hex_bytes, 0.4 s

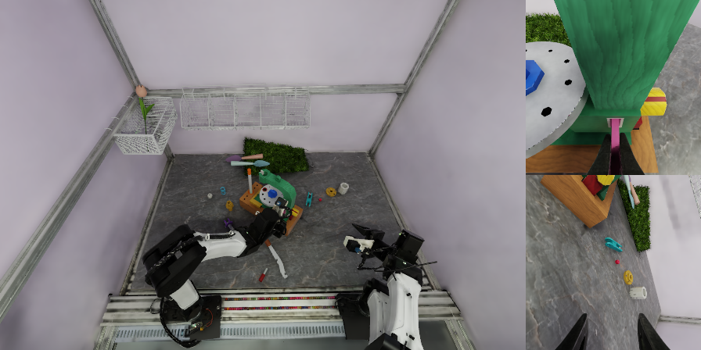R 337 759 341, -47 43 77, 24 -78 57, 42. L 72 778 417, 51 50 70, 81 0 -59, 6. Camera 888, 0 78 63, 100 0 0

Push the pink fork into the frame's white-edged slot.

80080080080080080088681E7F8848800800800FFF
